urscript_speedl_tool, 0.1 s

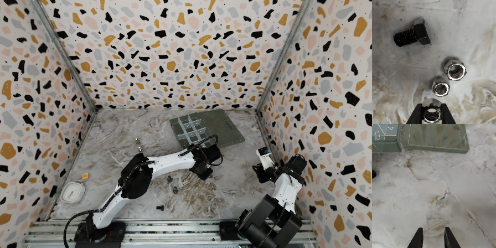R 346 760 382, -25 69 68, 94 0 35, 25. L 92 841 384, 17 97 16, 69 0 -72, 21. Camera 883, 1 76 65, 100 -1 0

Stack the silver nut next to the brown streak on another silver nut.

speedl(in_tool([0.000, 0.000, 0.000, 0.00, 0.00, 0.00]), a=5) # right
rq_move(188) # right
speedl(in_tool([0.004, 0.024, 0.021, 0.00, -0.02, 0.06]), a=5) # left
rq_move(255) # left
